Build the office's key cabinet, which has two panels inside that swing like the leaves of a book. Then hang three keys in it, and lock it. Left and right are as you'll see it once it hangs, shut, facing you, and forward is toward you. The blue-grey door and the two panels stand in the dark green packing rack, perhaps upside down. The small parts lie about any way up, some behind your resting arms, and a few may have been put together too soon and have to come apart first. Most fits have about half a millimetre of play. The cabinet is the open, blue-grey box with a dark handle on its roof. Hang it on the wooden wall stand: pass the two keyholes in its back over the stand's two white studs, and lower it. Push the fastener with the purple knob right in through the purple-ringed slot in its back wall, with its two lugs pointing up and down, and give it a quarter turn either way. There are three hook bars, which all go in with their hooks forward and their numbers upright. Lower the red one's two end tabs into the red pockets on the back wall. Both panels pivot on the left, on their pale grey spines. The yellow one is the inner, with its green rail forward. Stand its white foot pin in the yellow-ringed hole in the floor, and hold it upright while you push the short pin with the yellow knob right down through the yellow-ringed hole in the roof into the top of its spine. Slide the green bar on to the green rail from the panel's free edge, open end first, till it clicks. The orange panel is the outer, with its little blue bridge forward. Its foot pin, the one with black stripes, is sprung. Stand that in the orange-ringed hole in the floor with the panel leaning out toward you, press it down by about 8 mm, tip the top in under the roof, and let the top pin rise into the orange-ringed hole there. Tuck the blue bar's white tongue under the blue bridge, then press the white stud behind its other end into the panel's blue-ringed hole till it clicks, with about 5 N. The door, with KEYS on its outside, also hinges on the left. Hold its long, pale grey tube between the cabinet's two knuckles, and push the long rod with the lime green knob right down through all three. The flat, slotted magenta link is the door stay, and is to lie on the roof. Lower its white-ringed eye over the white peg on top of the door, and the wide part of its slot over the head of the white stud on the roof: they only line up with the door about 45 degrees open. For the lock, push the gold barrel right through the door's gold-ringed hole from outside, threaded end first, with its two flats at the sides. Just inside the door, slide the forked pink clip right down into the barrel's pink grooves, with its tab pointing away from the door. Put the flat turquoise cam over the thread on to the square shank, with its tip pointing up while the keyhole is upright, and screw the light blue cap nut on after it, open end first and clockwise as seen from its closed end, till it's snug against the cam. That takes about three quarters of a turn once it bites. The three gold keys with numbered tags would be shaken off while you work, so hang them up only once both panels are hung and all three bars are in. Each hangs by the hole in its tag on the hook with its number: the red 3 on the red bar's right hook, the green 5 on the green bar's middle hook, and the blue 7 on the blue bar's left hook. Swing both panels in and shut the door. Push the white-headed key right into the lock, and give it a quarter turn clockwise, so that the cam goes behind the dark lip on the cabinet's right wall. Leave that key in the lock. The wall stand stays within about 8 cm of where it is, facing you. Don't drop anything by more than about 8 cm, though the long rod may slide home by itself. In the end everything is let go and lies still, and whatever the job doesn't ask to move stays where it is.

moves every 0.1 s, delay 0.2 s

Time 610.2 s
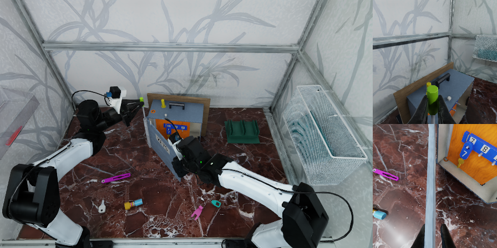C550 R497682356455570555579502562014 L463643396579497561561501421012

L500532501494499503500
L500531501494499503500
L500532501494499502500
L500532501494499502500
L500531501494499502500
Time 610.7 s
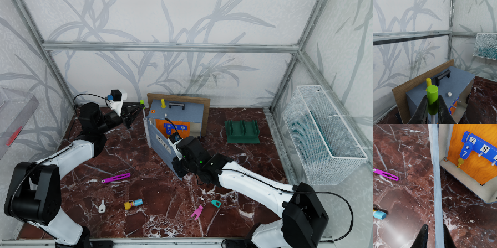C550 R497682356455570555579502562014 L463646396579497561561500420012

L500531500494499502500
L500531500494499503500
L500531500494499503500
L500530500494499502500
L500531500494499502500
